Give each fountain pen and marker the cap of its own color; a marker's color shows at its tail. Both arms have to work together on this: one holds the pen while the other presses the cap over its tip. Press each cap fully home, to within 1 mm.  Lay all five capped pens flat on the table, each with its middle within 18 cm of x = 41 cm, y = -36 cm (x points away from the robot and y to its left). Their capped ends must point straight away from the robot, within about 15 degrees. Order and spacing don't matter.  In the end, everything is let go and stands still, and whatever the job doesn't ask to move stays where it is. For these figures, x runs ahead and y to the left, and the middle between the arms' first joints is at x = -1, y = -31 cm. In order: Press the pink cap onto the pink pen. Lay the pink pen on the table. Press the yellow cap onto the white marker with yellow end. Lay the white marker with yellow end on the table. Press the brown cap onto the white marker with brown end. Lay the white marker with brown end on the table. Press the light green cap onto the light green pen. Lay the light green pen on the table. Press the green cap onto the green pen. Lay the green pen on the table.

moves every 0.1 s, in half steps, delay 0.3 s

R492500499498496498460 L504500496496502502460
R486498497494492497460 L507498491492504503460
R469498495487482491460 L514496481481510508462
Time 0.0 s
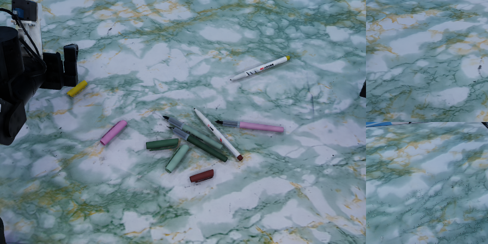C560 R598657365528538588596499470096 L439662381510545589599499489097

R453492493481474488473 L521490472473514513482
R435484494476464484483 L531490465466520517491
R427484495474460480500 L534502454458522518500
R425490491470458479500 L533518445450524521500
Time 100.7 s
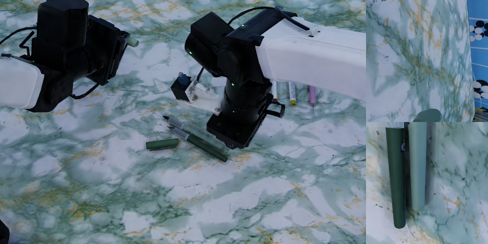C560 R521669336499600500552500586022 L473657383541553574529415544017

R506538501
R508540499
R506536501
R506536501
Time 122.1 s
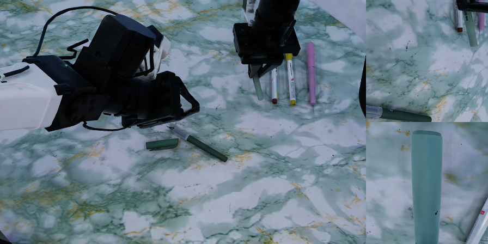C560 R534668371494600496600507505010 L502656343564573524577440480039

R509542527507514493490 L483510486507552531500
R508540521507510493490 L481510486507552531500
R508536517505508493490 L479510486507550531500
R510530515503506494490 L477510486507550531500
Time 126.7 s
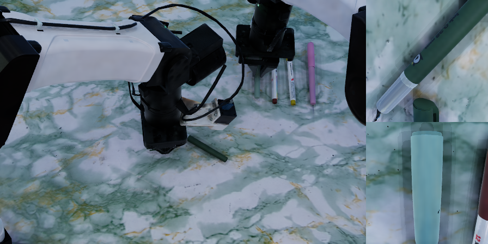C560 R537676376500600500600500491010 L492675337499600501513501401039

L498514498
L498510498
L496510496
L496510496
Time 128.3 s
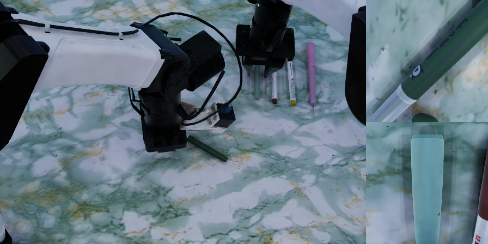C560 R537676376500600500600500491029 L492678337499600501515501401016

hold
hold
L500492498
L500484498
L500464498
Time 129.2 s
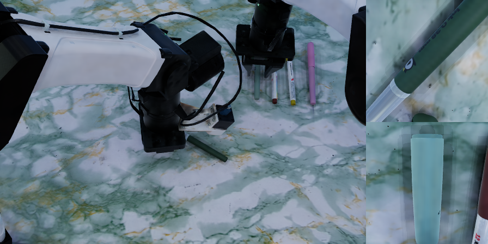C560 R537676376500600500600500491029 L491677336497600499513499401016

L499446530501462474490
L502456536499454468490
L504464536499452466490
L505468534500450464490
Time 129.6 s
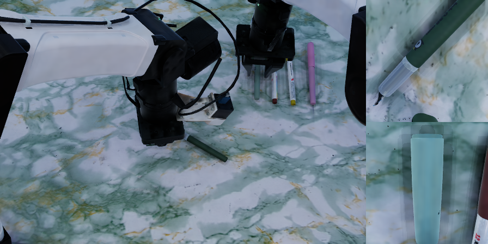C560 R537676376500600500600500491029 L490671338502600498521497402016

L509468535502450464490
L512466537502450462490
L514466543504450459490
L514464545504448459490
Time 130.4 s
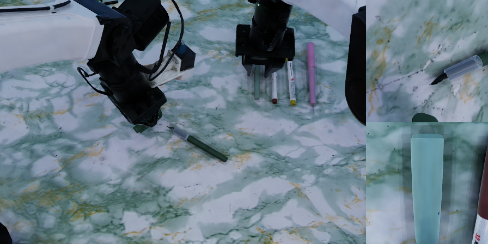C560 R537676376500600500600500491029 L486669346528596499562481424016

R500486500 L513458551506448461490
R500468498 L513456553506450459490
R498452496500498500500 L511456555508450459490
R488446483500488500500 L512454557508448459490
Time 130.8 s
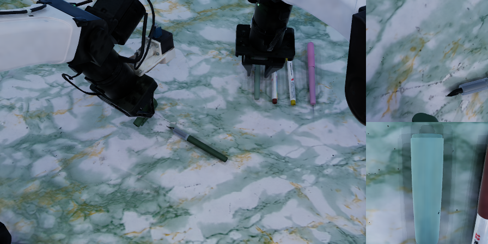C560 R537676376500600500600500491029 L485668350539592504574471439016

R481444472500478500500 L512452557508448459490
R471450453500464500500 L510450559510448459490
R454446442502454502500 L508448562510448461490
R447448433504446502500 L508446562510448461490
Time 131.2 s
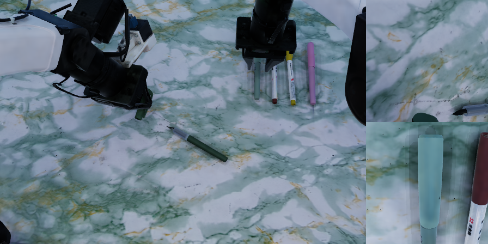C560 R536672376500600499600500493029 L484668354550586514583458463016

R447454433504444502500 L508444563512448461490
R451460434502444502500 L504444564512448459490
R452462440504444502500 L502444564512448459490
R454462440504444502500 L500442566512448461490
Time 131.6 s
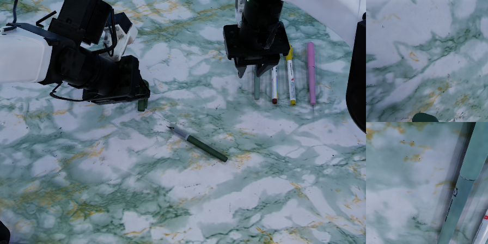C560 R529666367501600498599500517029 L483667359555579525583447485016

R454462438504444502500 L500438566514448460490
R454460438504444502500 L499436568514446462490
R456462436502444502500 L495438569514444462490
R460462436502444502500 L491436569514444462490
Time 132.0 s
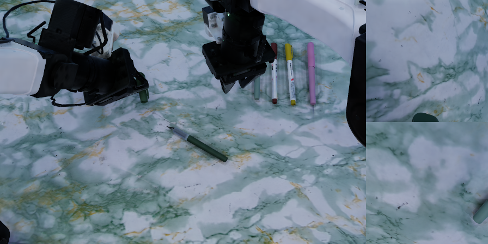C560 R520663358501600498591500542029 L482666364558573537576436506016

R464466439502448500500 L490438565515448464490
R475470450502460500500 L492442557515456470490
R480472458502466500500 L493444553516460474490
R486474463502470500500 L493448549516464476490
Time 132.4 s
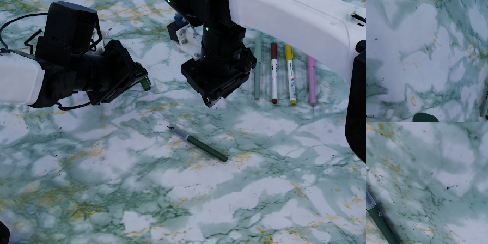C560 R512659350500600499576500565029 L481665369557566549564427524016

R489474467502472500500 L494452545514468479490
R489474469502476502500 L494456541514472481490
R493476475502480502500 L497460534514476483490
R494476477502484502500 L495464535512474483490
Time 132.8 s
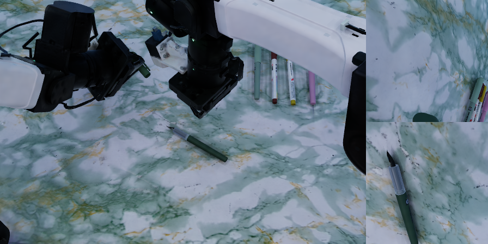C560 R508658345501600499565501576029 L480662373553561558553422533016

R494476478502484502500 L495466535510472481490
R494476477502484502500 L496466537510470479490
R496478480504488502500 L499466530512476483490
R499478486504490502500 L499466528513478485490
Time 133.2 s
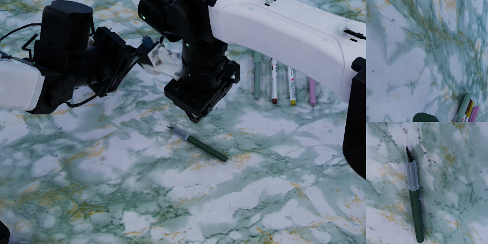C560 R507657343501600499560501580029 L479661376551559563546420538016

R501478490504494502500 L499464528513480485490
R501480490504494502500 L501464526513484487490
R501480490 L500466522513488489490
R501480490 L502466520513492491490
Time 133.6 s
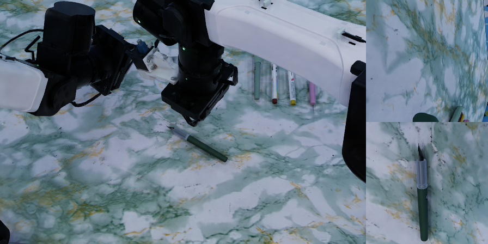C560 R506657341501600498557501582029 L478661378547557568538418543016

R503484492 L504468518513494493490
R503492494 L504468516514494495490
L504468516514494495490
R502504500 L503472514512496495490
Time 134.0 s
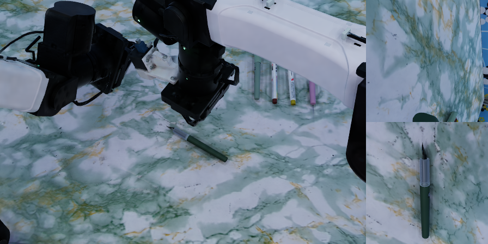C560 R505655340500600500555501583029 L477660379546556569534417544016

R502504500 L503478512510498495490
L501484508506498497490
L500488504
L500494500
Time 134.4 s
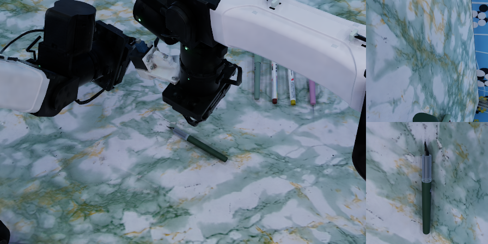C560 R506654340500600500555500584029 L478658380545552572532415542016

L502494500
L502494500
L502494500
L500494500
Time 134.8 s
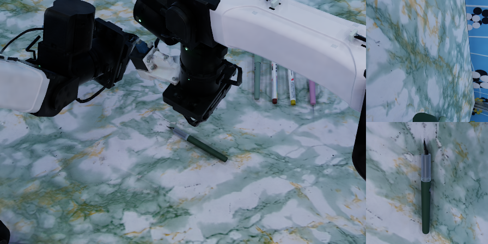C560 R506654340500600500555500584029 L478657381545551573531414541016

L500496500
hold
hold
hold
R500512502
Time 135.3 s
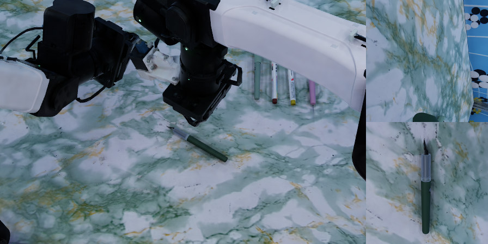C560 R506654340500600500555500584029 L478657381545551574531414540016

R500524500
R500550502
R496566504
R493550507
R489548513505500506500
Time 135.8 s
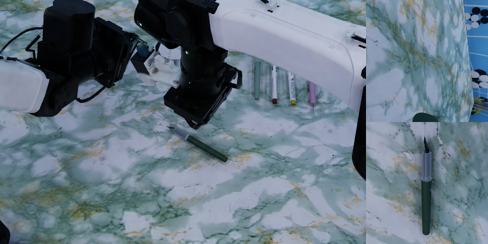C560 R507657339501600499555500584029 L478657381545551573531414541016

R487548515505500506500
R491554511
R491544509
R491542509
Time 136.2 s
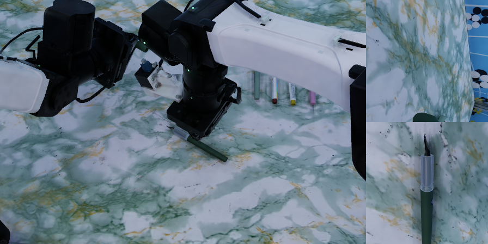C560 R507665338501600499555500584029 L478657381545551573531414541016

R493542509
R496546504
R498544504
R498542504
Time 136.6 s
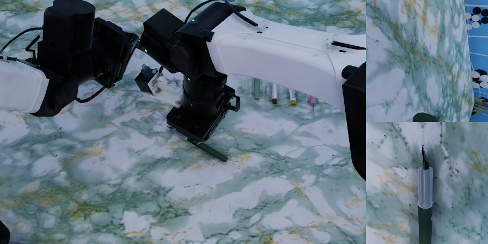C560 R507669339499600501555500584029 L478657381545551573531414541016

R496534504
R498534502
R498536502
R500534502
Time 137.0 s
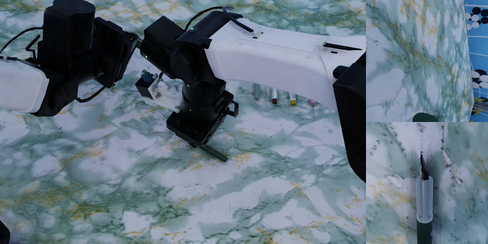C560 R506673339499600501555499584029 L478657381545551573531414541016

R500530502
R500526500
R500522500
R502522500
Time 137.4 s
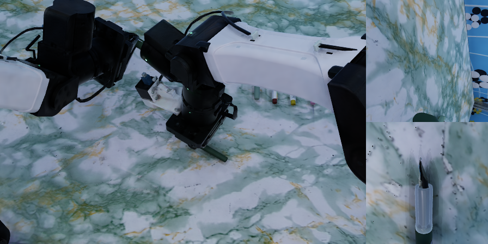C560 R506675340499600501555499584029 L478657381545551573531414541016

R502522500
R502518500
R502512500
hold
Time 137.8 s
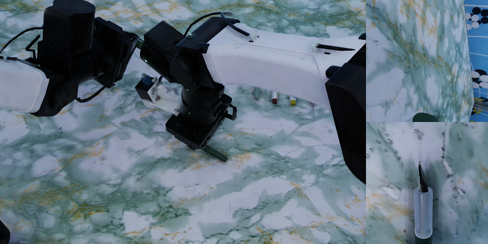C560 R506676340499600501555499584029 L478657381545551573531414541016

hold
hold
R502500500500500500470
R502500500500500500470
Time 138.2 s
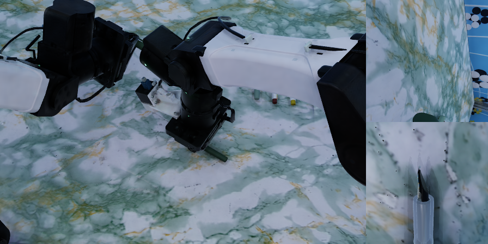C560 R506677340500600500554500584029 L478657381545551573531414541016

R502500500500500500489
R500500500500500500490
R500500500500500500490
R500500500500500500490
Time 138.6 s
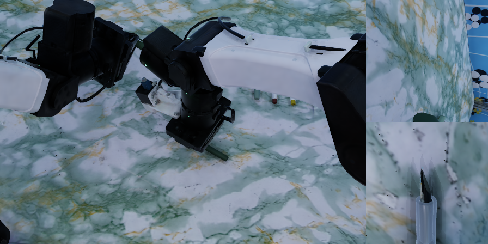C560 R506678340500600500554500584010 L478657381545551573531414541016

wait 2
R500492502
R500486500
R502468502498502500490
R504450502
R515434509493506507490
R523422514487510513490
R542414520480516520490 L513500491500504498490
R550404521476518526490 L526500483500506498490
R542406516477516528490 L551500467500512496490
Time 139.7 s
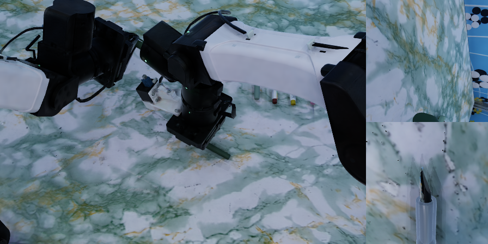C560 R508675340501600496556503583010 L478657381545551573531414541016

R533412507479512528490 L568500455499516494490
R522422498480508526490 L568500451497516492490
R511434491486506521490 L560500454497512492490
R501440492490502519490 L548500461499508492490
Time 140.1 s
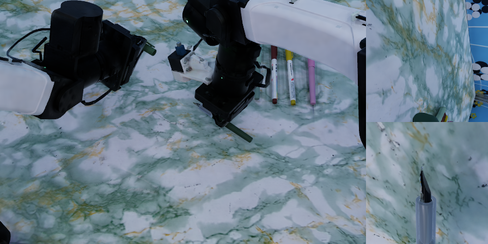C560 R519667346491598485565517574010 L485657377550551570534414539016

R497444494496502517490 L541500466499504492490
R496446496497502514490 L531500471499502494490
R494452497499502512490 L518504478
R494454499501502512490 L512506481498498496490
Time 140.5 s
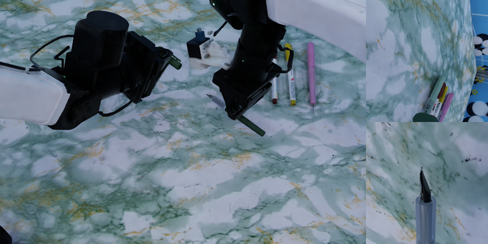C560 R521663346485596478565527571010 L495656370558550565535413536016

R492456501503500510490 L510506483
R492458499503500510490 L510506483
R492458501503500510490 L508506483498498496490
R494464501503500508490 L507506485
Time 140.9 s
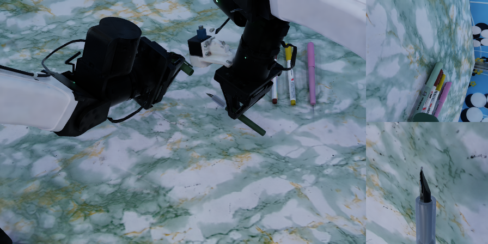C560 R522663345483596476565529570010 L499656368559549564534413536016

R496474500503500506490 L503506488
R500488498 L503508488
L505508487
R502504500 L501508490
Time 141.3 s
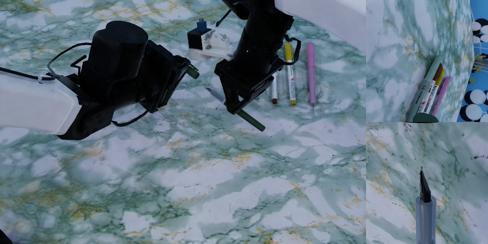C560 R521658346480595477564530570010 L501656366560549563534413536016

R500506500 L497508492
R500504500 L495508494
R500504500 L493508495
R500504500 L495510494
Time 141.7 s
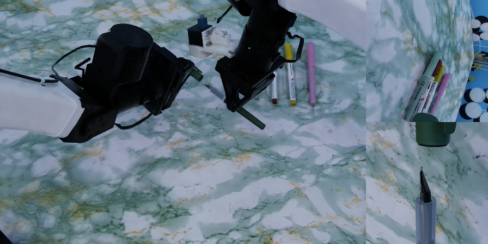C560 R521657345479595477564531571010 L502656365560549563534413536016

R500504500 L495508492
R500504500 L495508494
R500504500 L498504496
R500504500
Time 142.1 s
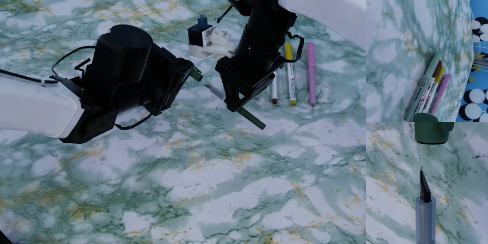C560 R521657345479595477564531571010 L502656365560549563533413536016

R500504500
R500504500
R500504500
R500504500
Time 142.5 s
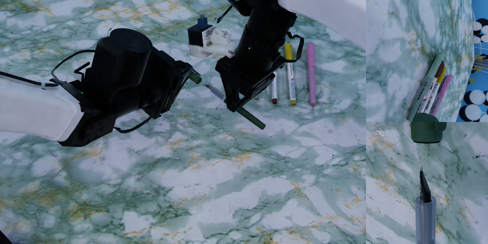C560 R521657345479595477564531571010 L502657364559549564532413537016

R500504500
R500504500
R500504500
R502504500
R502504500
R502504500
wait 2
L504498496
L507498493
L509498489
L509498489
L511498489
L515500486
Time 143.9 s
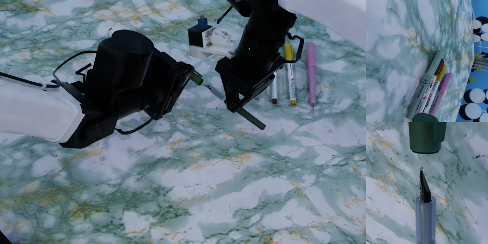C560 R521657345479595477564531570010 L503657363560549563533413536016

L518502482
L524502478
R500502504 L524502478
R500502504 L520502482
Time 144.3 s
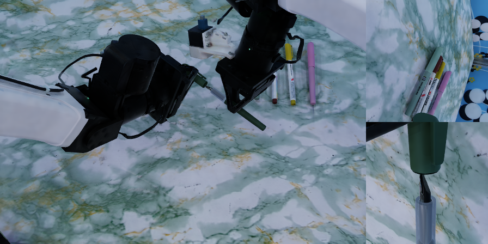C560 R521657345479595477564531570010 L505656361559548564533413536016

R503502506 L520502482
R500502504 L522502482
R503502506 L522502482
R503502506 L524502482
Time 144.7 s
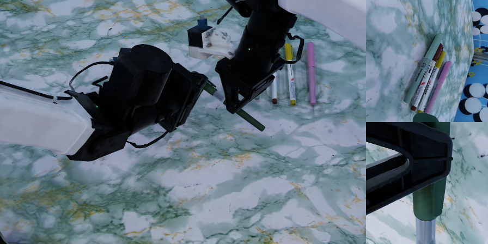C560 R520657345478595476564532570010 L509656357560548564532412536016

R485498528513502507490 L537500472496512498490
R467494551524500516490 L550498461493522495490
R449484571533500525490 L563494446491534491490
R431476591544500534490 L577490428489544487490
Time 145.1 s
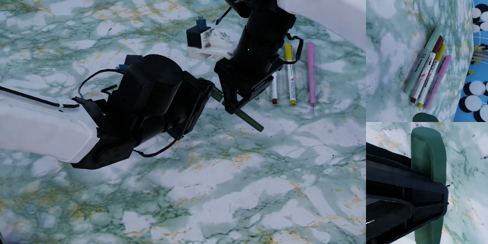C560 R520657344478594476563533570010 L511656354559548565532412536016

R422472602548500538490 L585488419486548485490
R414466611552500541490 L588486411486552483490
R416466611552500541490 L588486413486552483490
R416466611552500541490 L588486413486552483490
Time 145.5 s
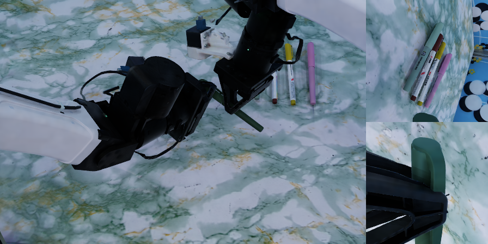C560 R520657344478594476563533570010 L511656354559548565532412536016

R437476591541500532490 L572490433489542487490
R451484573534500523490 L559494448491532491490
R458488564530500521490 L554496457491528491490
R467492553524502516490 L545496465493524493490
R476494543519502512490 L538498474493518495490
R481496534517502508490 L532500479496514496490
R487498527513502507490 L527500485496512498490
R490498523511502505490 L523500488496510498490
R494500521508502503490 L521502492496508498490
R498500516508502501490 L518502494498506500490
R501500512506502499490 L514502499498504500490
R505502508504502498490 L510504501498502502490
R508502503502502496490 L506504503
R508502503 L508504503
R507502505 L508504503
R507502505 L508504503
R507502507 L508504503
R507502507 L508504503
R507502507 L508504503
R505502506 L506502503
R502502504 L506502501
L504502500
hold
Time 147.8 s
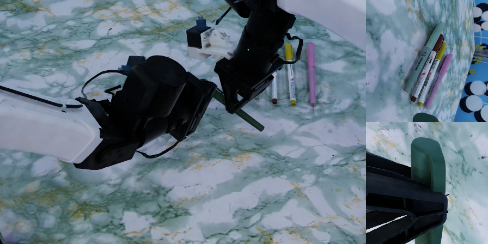C560 R520657345479595477563531571010 L512656354559549564533413536016

hold
hold
hold
L502500498502500500517
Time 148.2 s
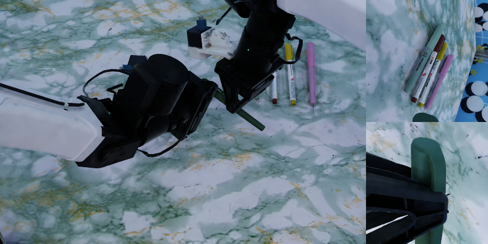C560 R520657345479595477564531571010 L512656354559549564533413536016

L502498498502500500517
L502498498502500500514
R495496488494496503490
R492494483494496503490 L496498504
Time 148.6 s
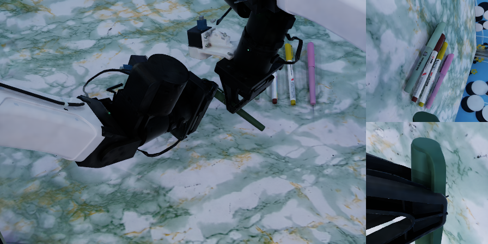C560 R521658347480596480565528570010 L513656354560549563534413536032

R492494483494496503490 L496498504
R495494486494496505490 L492496499
R493494487494496505490 L485492493
R493496489496496504490 L472482481
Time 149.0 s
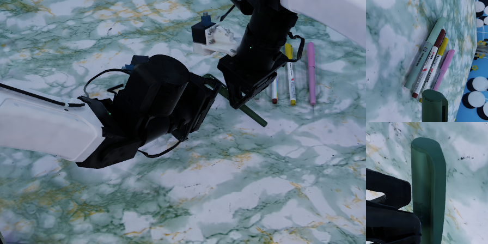C560 R522658348480596480566528570010 L513656353561549563534413535032

R493496495 L457474470500494500500
R496500502500504500490 L436470484498488500500
R499502512502508498490 L424476501496482502500
R502508524503518494490 L414492527492474505500
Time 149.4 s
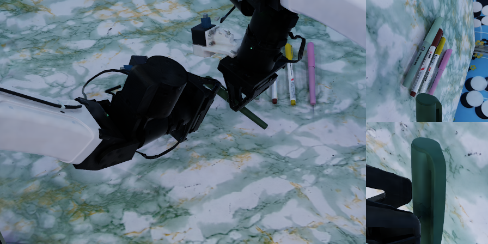C560 R522657346479595478565530569010 L511653352561547564533412534032

R504512538505528491490 L406506545491470507500
R506516546505532489490 L412512547491470507500
R510520557509536487490 L416510546491472507500
R510522563511540485490 L418504546492472505500
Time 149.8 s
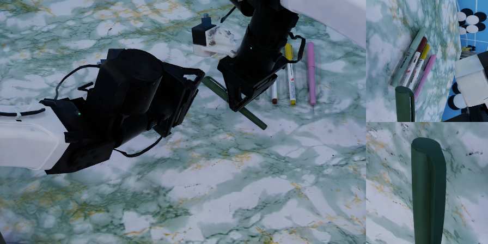C560 R522658346479595478569530566010 L502646354557545569528410535032

R514522565511540485490 L422498546494472503500
R517522571512544483490 L424490548496472502500
R519524574512546481490 L425482552496472500500
R519522568512542483490 L436480546498476498500
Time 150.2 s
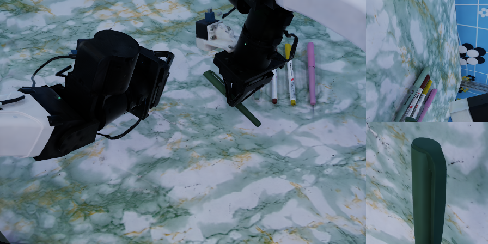C560 R521660350480596481578527557010 L492647362547547575525412540032

R519524572512546483490 L447482535498480498500
R522524576512550481490 L458488524498484498500
R523526586514556479490 L471492515498488498500
R525530586514558477490 L479492510498492498500
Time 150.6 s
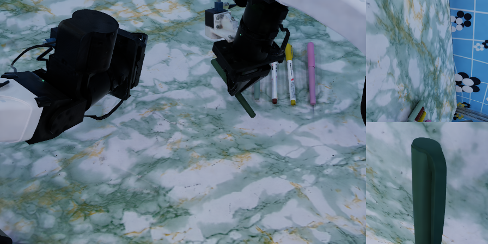C560 R523663358484598486589520540010 L481645370536548580520412544032

R530530581514560475490 L486494503498494498500
R532530577512558475490 L486494503
R530522557510546479490 L486494503
R529524547508538481490 L486494503
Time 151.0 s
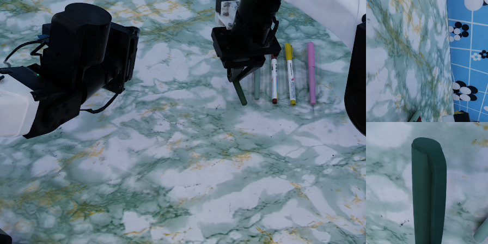C560 R523666367488599493597513521010 L479645372534548581519412544032

R530526537506532483490 L490494501
R526526538507528485490 L494494501
R525528532507522487490 L498498500
R523526526507516489490
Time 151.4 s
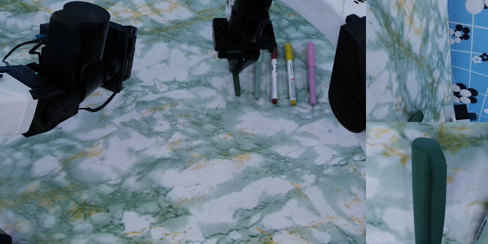C560 R525669374494600497600506501010 L478644372532549581518413545032

R520524524507512489490
R518528524507510491490
R518530522507508491490
R518532522507508491490
